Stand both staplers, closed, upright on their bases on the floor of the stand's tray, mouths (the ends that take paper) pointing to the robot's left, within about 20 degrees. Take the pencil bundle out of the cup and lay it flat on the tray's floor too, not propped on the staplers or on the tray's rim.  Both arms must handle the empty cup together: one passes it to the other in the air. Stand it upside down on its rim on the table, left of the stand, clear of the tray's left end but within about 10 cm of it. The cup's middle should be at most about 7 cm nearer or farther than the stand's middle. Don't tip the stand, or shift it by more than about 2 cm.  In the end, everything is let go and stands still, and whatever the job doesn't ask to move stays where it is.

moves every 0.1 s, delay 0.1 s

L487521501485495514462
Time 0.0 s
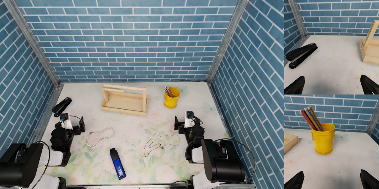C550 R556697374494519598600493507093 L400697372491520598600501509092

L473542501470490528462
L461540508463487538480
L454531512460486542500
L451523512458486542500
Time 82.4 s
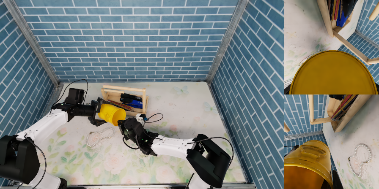C550 R466685358441539570524592469005 L455681369577556529524431568092

hold
hold
hold
L500499500500500500460
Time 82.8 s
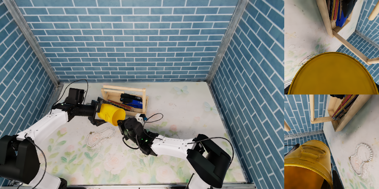C550 R466685358440539570523592469005 L455681369578556530524431568092

L500499500500500500460
L500499500500500500460
L500499500500500500460
L500499500500500500460
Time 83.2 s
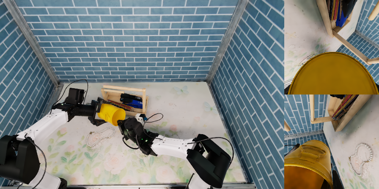C550 R466685358440539570523592469005 L455681369578556530524431568092

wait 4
R503505497498500498526 L499493503502500499490
R505509493497499497526 L499488506504500498490
R506510494497499496518 L499488506504500498490
R508512498497501496500 L500490504503500498490
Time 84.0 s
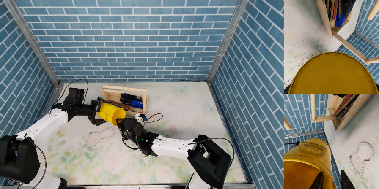C550 R465683357439538570523593470029 L455680370578555530524430568092

R508516499496501495500 L500493502
R508518499496501495500 L500494502
R523514488496501494500 L483499516513501508490
R537509477495501494500 L466504529525502518490
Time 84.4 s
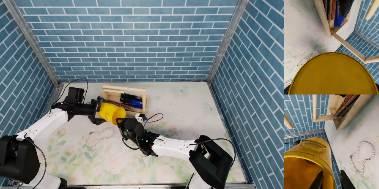C550 R465683357439538570523593470029 L455679370578555531524429567092

R540500475497501496500 L450499536536501528490
R533495480499501499500 L442495535541500534490
R519507489498501497500 L442487534544501538490
R512522494495501494500 L442479535547502540490
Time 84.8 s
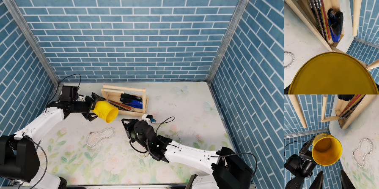C550 R474673350437532571518595473029 L442681379564561546541421546092

R508529497494501492500 L441482539546503543490
R508530498494501492500 L439489543544503544490
R507528499495501493500 L437489548543502546490
R507527499495501493500 L435485552544500547490
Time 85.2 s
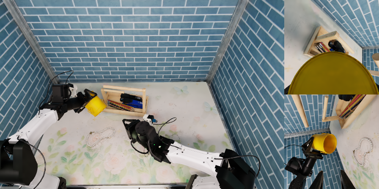C550 R475673349437532571518595473029 L425677390543557570571430513092

R506524499495501494500 L440486556544498547490
R505517501497501496500 L444486558543496546490
R503510502498501498500 L463490556541495542490
R502504502 L478492553539495538490
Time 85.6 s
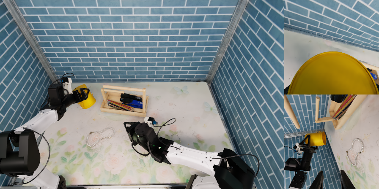C550 R476679348439538569523592469029 L409678406523543588593463494092

L493500543534495532490
R500498501 L503506535530496526490
R500498501 L507523520518498518490
R500498501 L506537509507499511490
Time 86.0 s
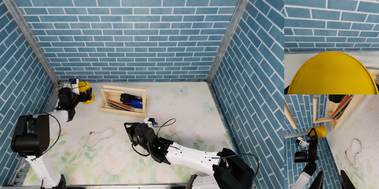C550 R476680348439539569524592469029 L408688419513526596599492489092

R500498501 L500524501504498507490
R500498501 L497507500505497505490
R500498501 L497492500507498504490
R500498501 L497487501507498503490
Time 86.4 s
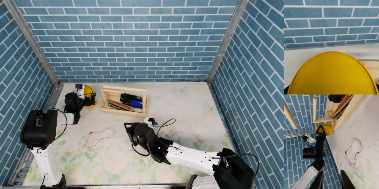C550 R476680348439539569524592469029 L409698421511528595599498489092

R500498501 L498491500506498502490
L498492499505498502490
L498494499504499502490
R499498500 L498496499
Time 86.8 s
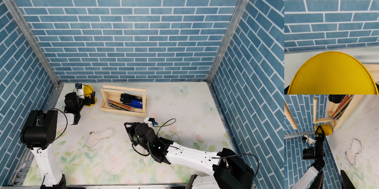C550 R477680349439539569524592469029 L409697421510524597599500490092

R499498500 L499497500
hold
R499498500
hold
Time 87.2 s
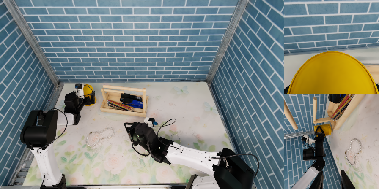C550 R477680349439539569524592469029 L409696421509522597599501490092

hold
L500505500
L500510500501500500490
L500515500500500500490
L500520500
L500520500
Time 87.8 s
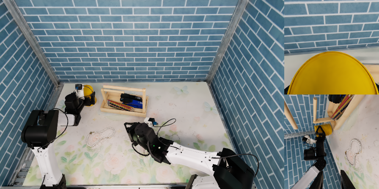C550 R477680349439539569524592469029 L409697421509521597599501490092

L500515500498500500490
L500509500
L500505501
L500505501
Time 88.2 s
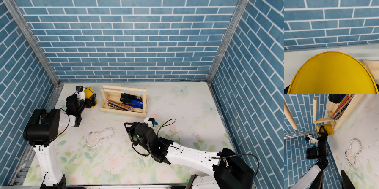C550 R477680349439539569524592469029 L409701420509523597599501490092

L500505501
L500505501
L500505501
L500504501
L500503501
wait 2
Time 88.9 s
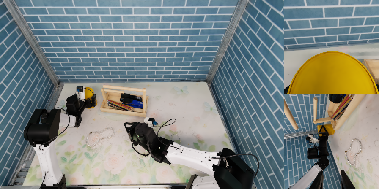C550 R477680349439539569523592469029 L409702420509523597599501490092

hold
hold
L499506499498500499514
L499511498496500499500
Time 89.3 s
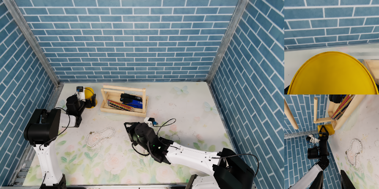C550 R476680349439539569523592469029 L409702421509523597599501490092

L499511497496500499500
L499511497496500499500
L500507498
L500505498498500499500
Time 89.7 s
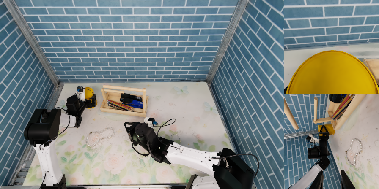C550 R476680349439539569523592469029 L409703420509524597599501490092

L500507498
L499509497499500499500
L498514495
L498518493
L498523491
L498526489
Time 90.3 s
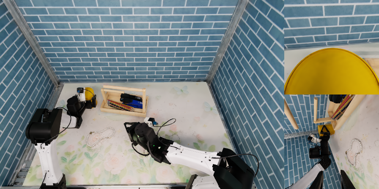C550 R476680349439539569523592469029 L409705420509522597599501490092

L497526487
L496524486
L496507485500500500500
L496492484502500500500
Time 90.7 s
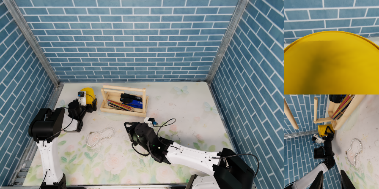C550 R476680349439539569523592469029 L409711418509523597600501490092

L495489477500500500500
L495486471499500499500
L495477469
L495472469
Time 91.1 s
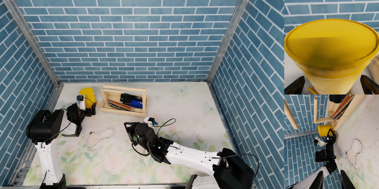C550 R476680349439539569523592469029 L408712410509526596600501491092

L496471474
L497472478
L499484487501501499500
L500498492
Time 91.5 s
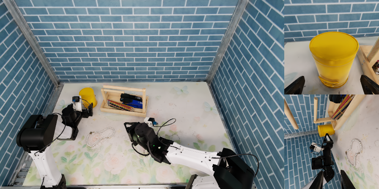C550 R476680349439539569523592469029 L407703404508522597600502492092

L500507495
L500507495
L500508495
L500508495
L500508495
L500507495
L500507495
L500506496
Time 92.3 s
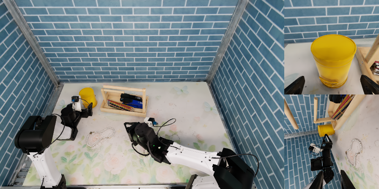C550 R476680349439539569523592469029 L407702403508522597600501491092

L500504497
L501502498
L500501499
hold
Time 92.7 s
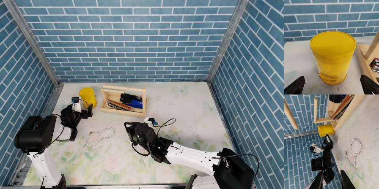C550 R476680349439539569523592469029 L407704402509524597600501490092

hold
L500498500
L500498500
L500498500
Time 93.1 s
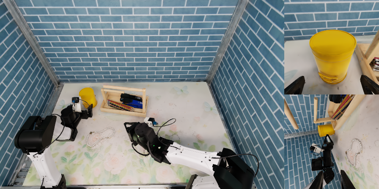C550 R476680349439539569523592469029 L407704402509524597600501490092

L500497501
L499497501
L500497501
L500497501
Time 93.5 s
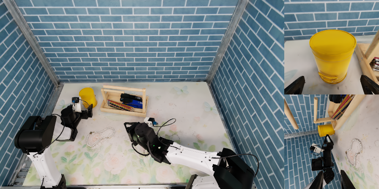C550 R476680349439539569523592469029 L407704402509524597600501490092

L500497501
L500497501
L500498501
L500497501
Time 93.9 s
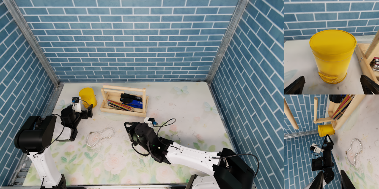C550 R476680349439539569523592469029 L407704402509524597600501490092

L500497501
L500498501
L500498501
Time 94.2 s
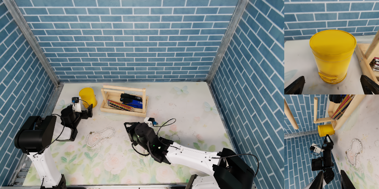C550 R476680349439539569523592469029 L407704402509524597600501490092

done
